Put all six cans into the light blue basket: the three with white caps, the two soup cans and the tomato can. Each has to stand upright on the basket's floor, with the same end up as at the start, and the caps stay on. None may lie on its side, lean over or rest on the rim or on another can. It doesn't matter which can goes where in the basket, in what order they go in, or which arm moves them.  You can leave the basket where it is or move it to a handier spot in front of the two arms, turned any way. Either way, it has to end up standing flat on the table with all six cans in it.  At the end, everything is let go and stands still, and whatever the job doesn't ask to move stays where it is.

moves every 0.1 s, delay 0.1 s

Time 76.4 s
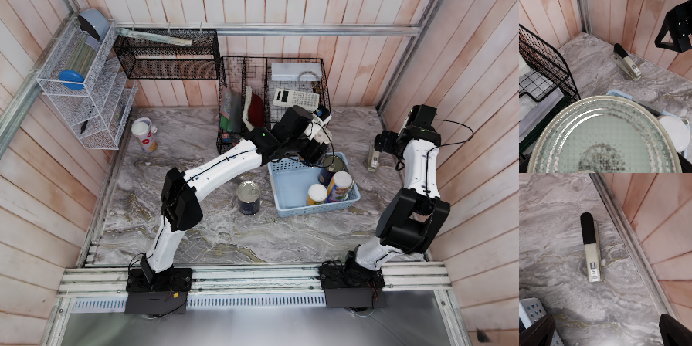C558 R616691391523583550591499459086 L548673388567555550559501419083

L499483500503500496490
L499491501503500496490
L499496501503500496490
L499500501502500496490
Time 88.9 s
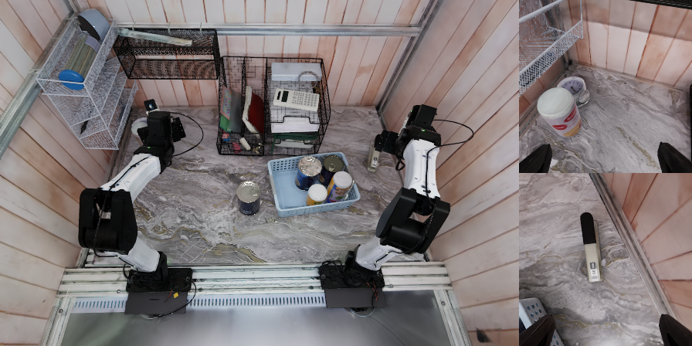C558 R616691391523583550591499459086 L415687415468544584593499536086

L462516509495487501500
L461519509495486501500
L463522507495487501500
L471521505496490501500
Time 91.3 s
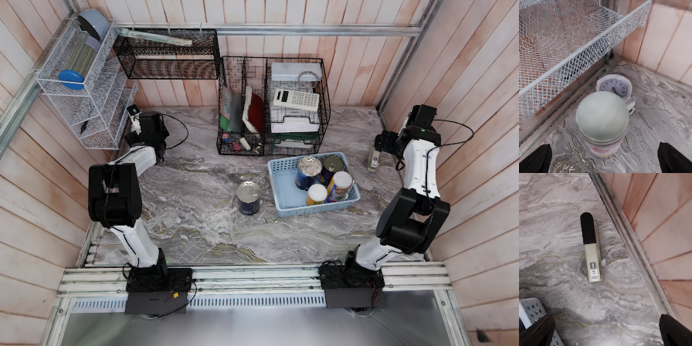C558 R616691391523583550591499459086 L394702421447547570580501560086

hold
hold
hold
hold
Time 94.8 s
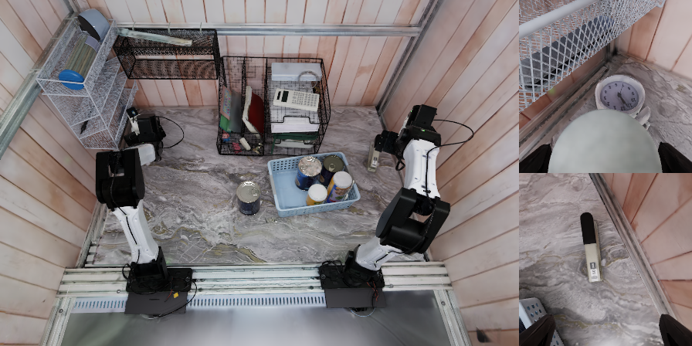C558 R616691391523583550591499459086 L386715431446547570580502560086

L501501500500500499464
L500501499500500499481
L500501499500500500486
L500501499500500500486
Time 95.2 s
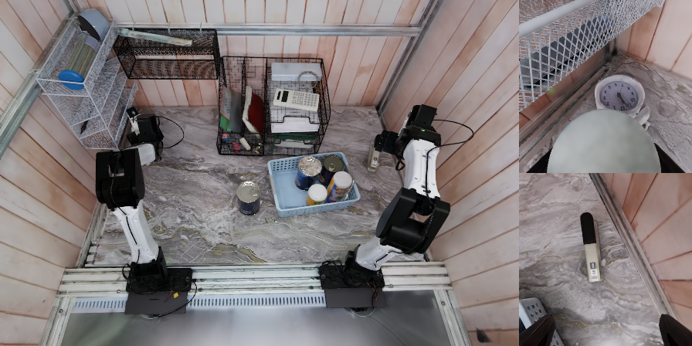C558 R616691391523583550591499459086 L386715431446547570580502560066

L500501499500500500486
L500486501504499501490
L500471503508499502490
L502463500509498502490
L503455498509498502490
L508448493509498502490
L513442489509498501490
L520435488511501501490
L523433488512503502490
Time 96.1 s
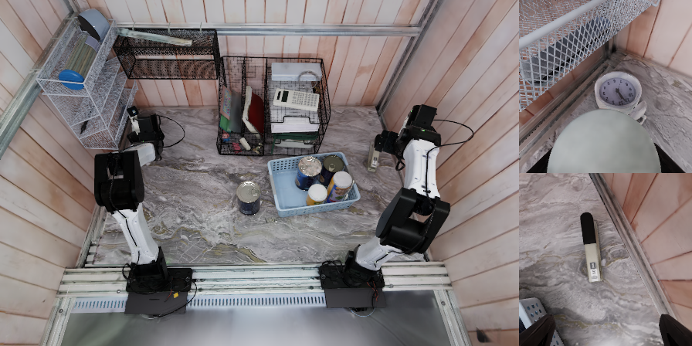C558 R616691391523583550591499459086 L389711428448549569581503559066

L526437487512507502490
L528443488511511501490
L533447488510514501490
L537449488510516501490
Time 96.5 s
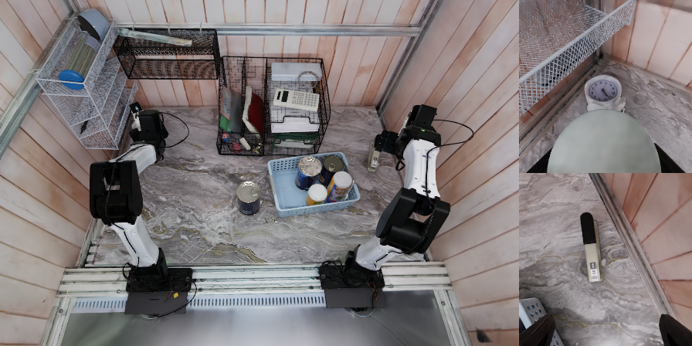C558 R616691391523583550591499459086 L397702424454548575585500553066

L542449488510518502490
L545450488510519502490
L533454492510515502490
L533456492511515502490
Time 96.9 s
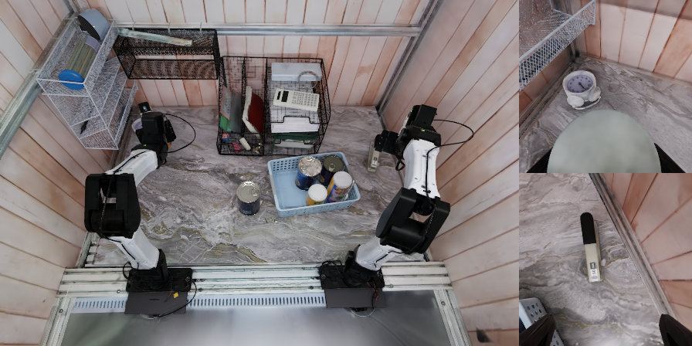C558 R616691391523583550591499459086 L407697420466548581592500539066

L535458491510515502490
L532461491510513501490
L538458492511516501490
L541456491512517500490
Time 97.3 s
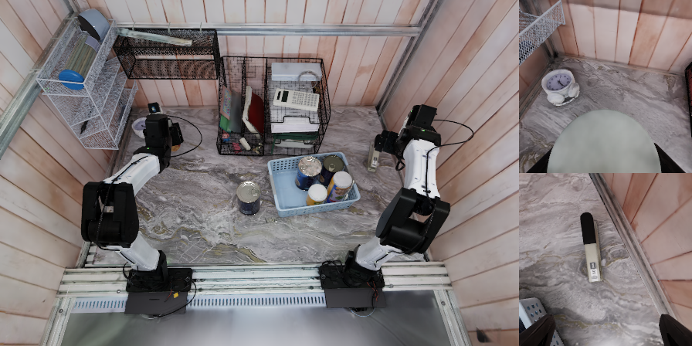C558 R616691391523583550591499459086 L419694417480549585597500523066

L538458490512516501490
L542459490512517500490
L544459490512518500490
L543461490511517500490
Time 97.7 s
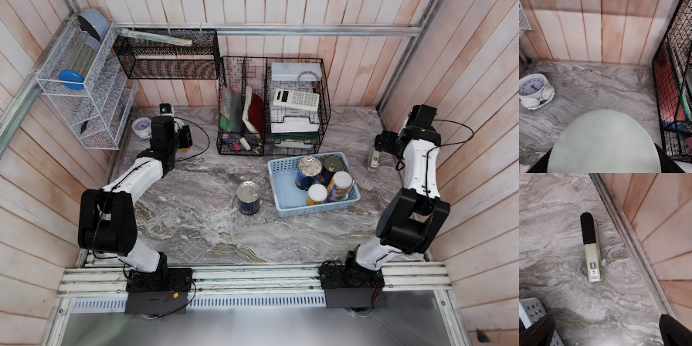C558 R616691391523583550591499459086 L431692414494548587600499507066

L545461489511518500490
L546461488512519499490
L543462489512518499490
L544462488512518498490
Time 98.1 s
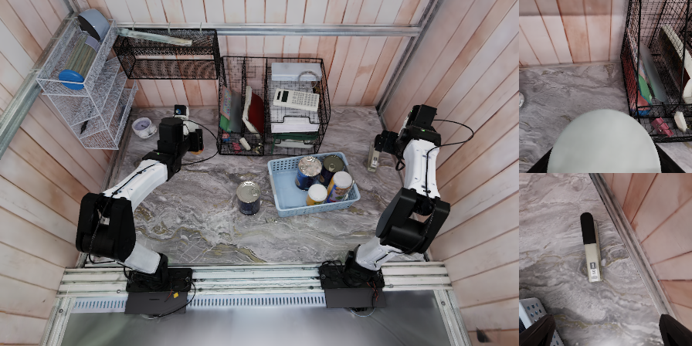C558 R616691391523583550591499459086 L444690410510548587599499489066

L546461488512519498490
L544460488512518498490
L546459488512519498490
L546457488512519497490
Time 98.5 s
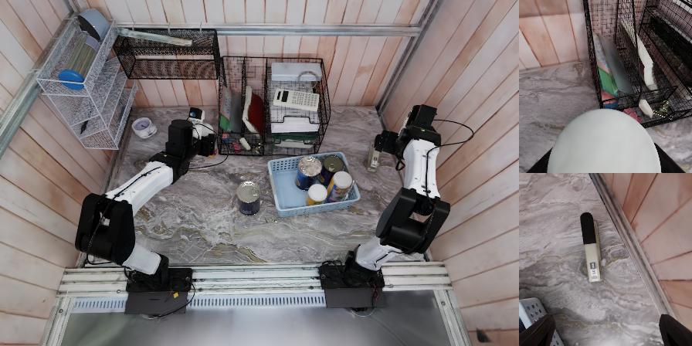C558 R616691391523583550591499459086 L457690407525549583596499472066

L545455489513519497490
L547452490513519496490
L549449492514520495490
L548449493514519495490
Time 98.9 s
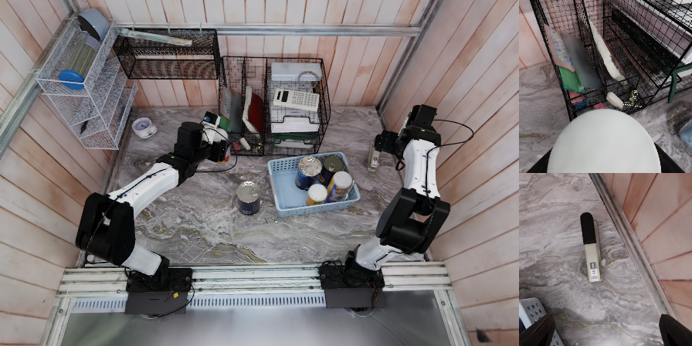C558 R616691391523583550591499459086 L470690402539550577589499455066

L550453493513520495490
L551459492511520495490
L548462492510520495490
L549463490510520495490
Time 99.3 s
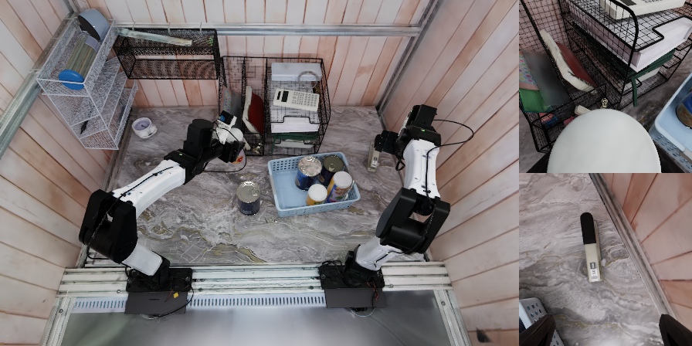C558 R616691391523583550591499459086 L484687398553549569580499440066

L550461489510521495490
L548460489510520495490
L549461487508521496490
L549463484506521497490
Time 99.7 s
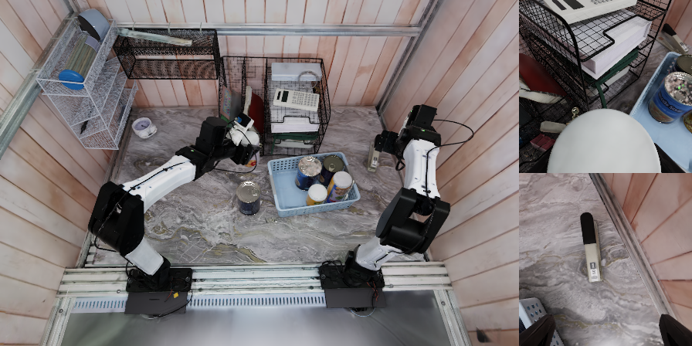C558 R616691391523583550591499459086 L496686395564550559569498428066

L541465486506518497490
L541466485505519497490
L541467484504519497490
L544465485504520497490
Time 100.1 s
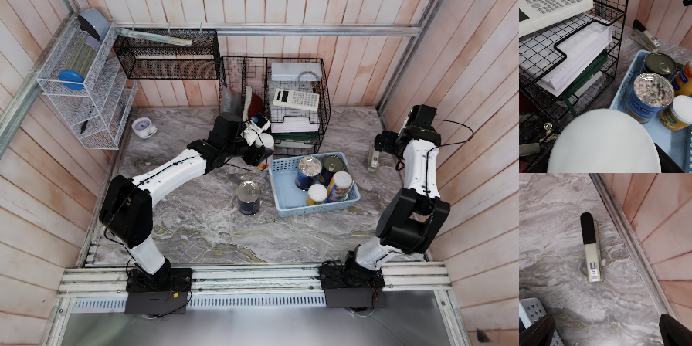C558 R616691391523583550591499459086 L509685391572553545554497416066

L545464484504520496490
L533465486505516495490
L528466489506513494490
L525466491507511494490
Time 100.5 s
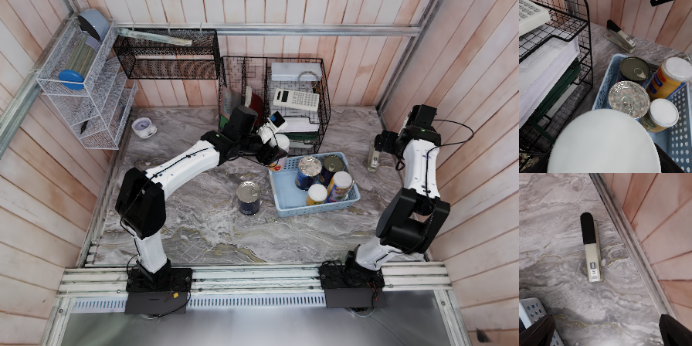C558 R616691391523583550591499459086 L520683388577555532541495409066

L527464494508511493490
L524464494508509492490
L517465494508507492490
L511467495507506493490
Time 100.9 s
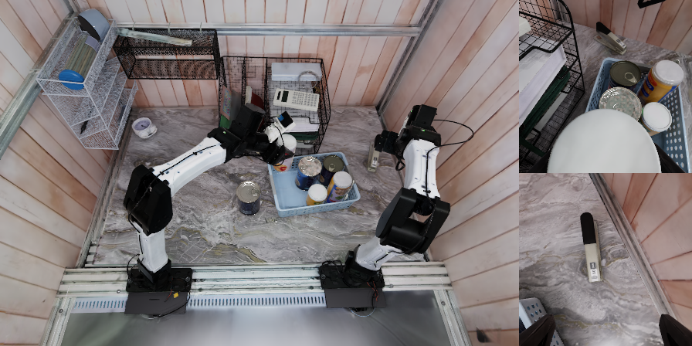C558 R616691391523583550591499459086 L525682387579555528536496407066

L509467496507505493490
L509466497507505492490
L508467497508504492490
L508467497507504492490
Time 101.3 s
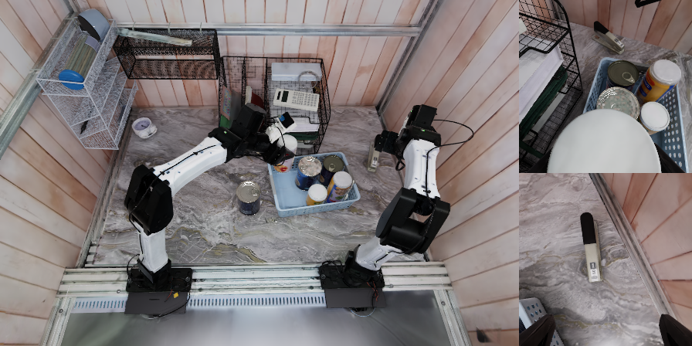C558 R616691391523583550591499459086 L526682387579556527535496406066

L508468498507504493490
L507471499507503493490
L504477499506502495490
L501488499503501497490
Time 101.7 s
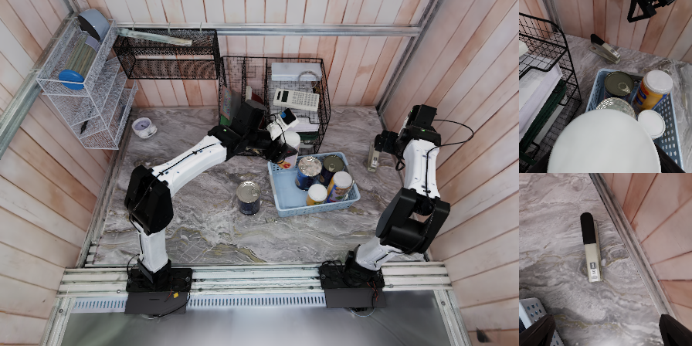C558 R616691391523583550591499459086 L528677386582551526531498405066

L499497499502500498490
L498502500502499498490
L498505500
L497511499
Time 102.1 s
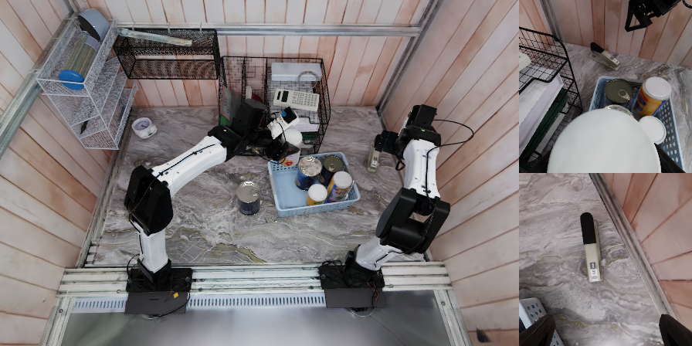C558 R616691391523583550591499459086 L529675387584548527530500405066

L497514498
L496516498
L496516498498499502490
L496512498498499502490
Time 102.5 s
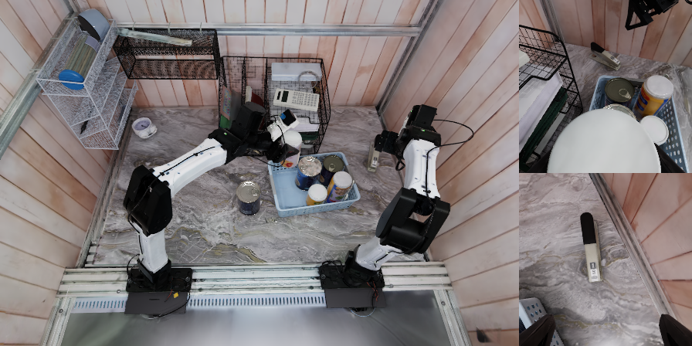C558 R616691391523583550591499459086 L529677387584547527530500405066

L496508498
L497508498
L496508498
L496508498
L496508498
L497507498
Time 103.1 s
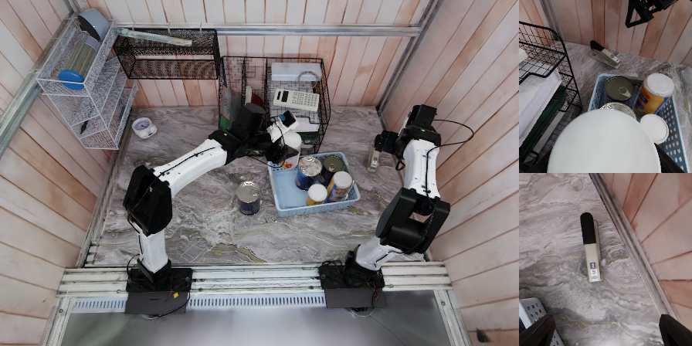C558 R616691391523583550591499459086 L529678386584547527530500405066

L497504499
L498501500
hold
hold
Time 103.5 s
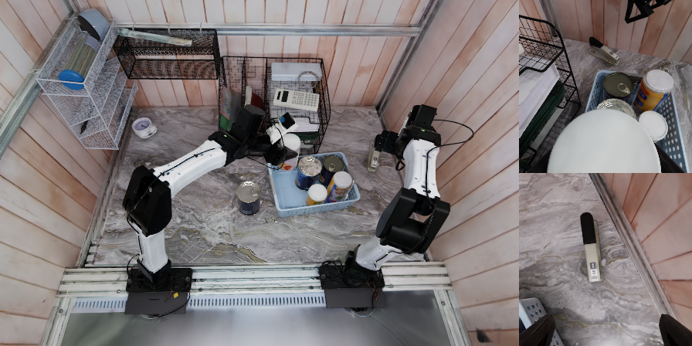C558 R616691391523583550591499459086 L528679386584548526530499405066

L499502501
L499502501
L499502501
L500502501
hold
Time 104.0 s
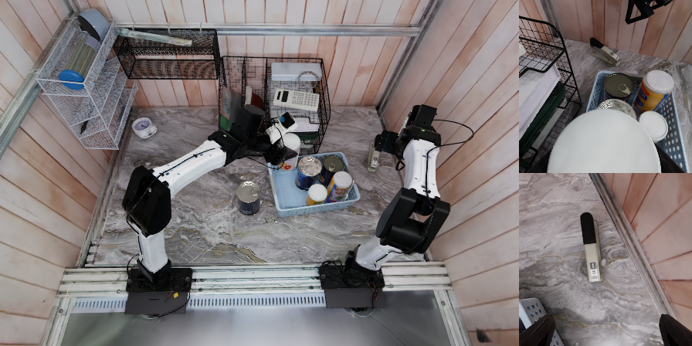C558 R616691391523583550591499459086 L528679386584548527531500405066

L501505501501500500490
L501509501502500499490
L502519502502500498490
L503525502503500497490
L504530503504500496490
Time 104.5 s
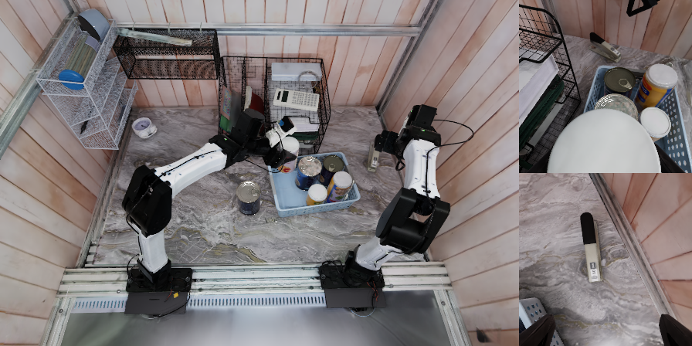C558 R616691391523583550591499459086 L528683386583549527531499405066

L505534505504500496490
L506522506504500496490
L507526507503500497490
L507533507502500498490
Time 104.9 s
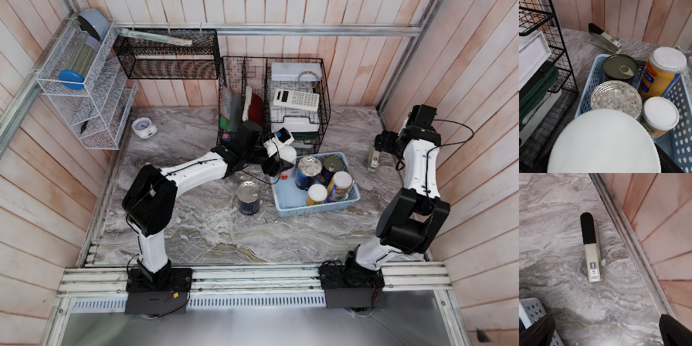C558 R616691391523583550591499459086 L527693385584547528531501405066

L506538506
L504544504
L504540504
L504533504499500501490
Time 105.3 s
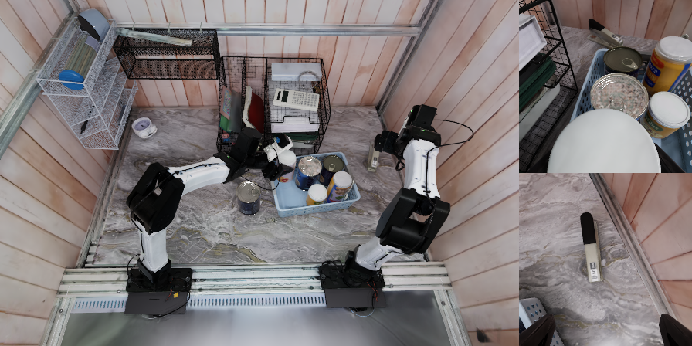C558 R616691391523583550591499459086 L527701385584546528531502405066

L504529504
L504524504
L503524502
L502524502498500501490
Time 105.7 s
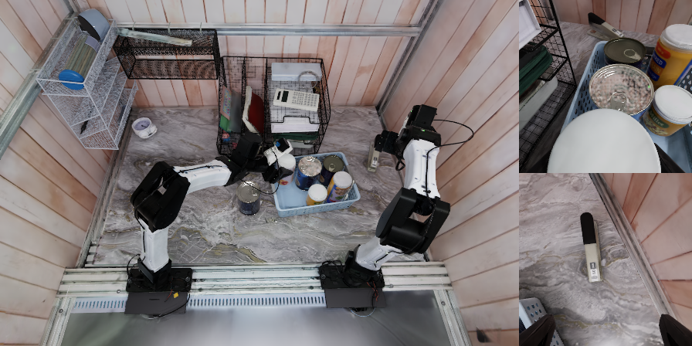C558 R616691391523583550591499459086 L527705385584546529531502405066

L502526501497500502490
L502527501496500502490
L501528500496500503490
L501527500496500503490
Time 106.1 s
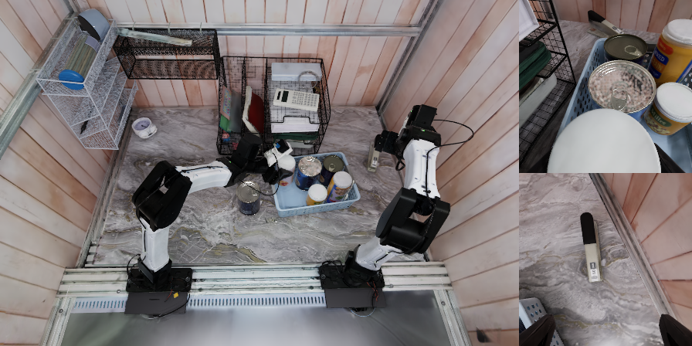C558 R616691391523583550591499459086 L527707385584546529531502405066

L501524500497500502490
L501522501497500502490
L502521501497500502490
L502520501497500502490
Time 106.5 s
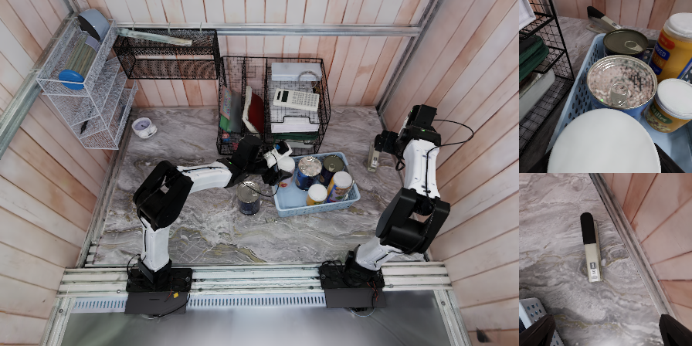C558 R616691391523583550591499459086 L527708385584546528531501405066

L502520501497500502490
L502519501
L501517501
L501509500
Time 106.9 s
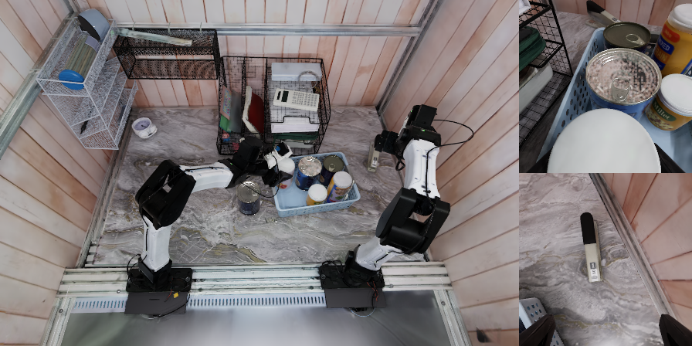C558 R616691391523583550591499459086 L527712385583548527531500405066

hold
hold
hold
L501499500501500499514
